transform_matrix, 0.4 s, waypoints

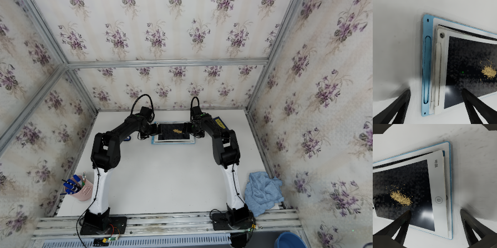R 506 -125 28, 30 27 -92, -7 -95 -30, 90. L 504 110 28, 28 -27 -92, 5 -95 29, 90. Camera -125 -70 894, 63 -3 -77, -3 -100 1
right matrix: 0.952 -0.071 0.296 0.506 -0.155 -0.950 0.270 -0.125 0.263 -0.303 -0.916 0.028; gripper: 0.090
left matrix: 0.959 0.051 0.279 0.504 0.129 -0.954 -0.269 0.110 0.252 0.294 -0.922 0.028; gripper: 0.090

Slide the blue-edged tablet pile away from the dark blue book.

right matrix: 0.953 -0.026 0.301 0.508 -0.134 -0.929 0.344 -0.092 0.271 -0.368 -0.889 0.033
left matrix: 0.956 0.000 0.294 0.511 0.107 -0.932 -0.347 0.076 0.274 0.363 -0.890 0.033
